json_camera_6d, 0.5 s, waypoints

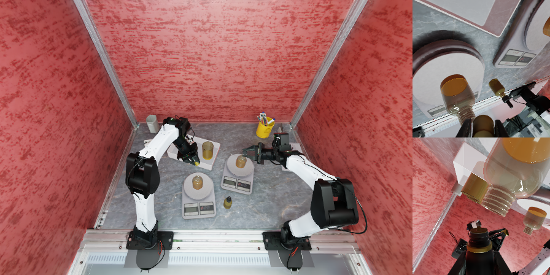R 197 79 847, -84 1 55, -11 98 -18, 24. L -50 122 826, 49 72 50, 87 -42 -26, 20. Camera 872, 0 -65 -76
{"right": {"position": [0.197, 0.079, 0.847], "rotation": [0.539, 0.207, 0.816, -0.107, 0.978, -0.177], "gripper": 0.024}, "left": {"position": [-0.050, 0.122, 0.826], "rotation": [-0.020, -0.558, 0.829, 0.872, -0.416, -0.259], "gripper": 0.020}}

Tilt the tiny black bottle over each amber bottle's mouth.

{"right": {"position": [0.195, 0.080, 0.844], "rotation": [0.533, 0.224, 0.816, -0.106, 0.974, -0.198], "gripper": 0.010}, "left": {"position": [-0.050, 0.122, 0.826], "rotation": [-0.020, -0.558, 0.830, 0.872, -0.416, -0.258], "gripper": 0.007}}
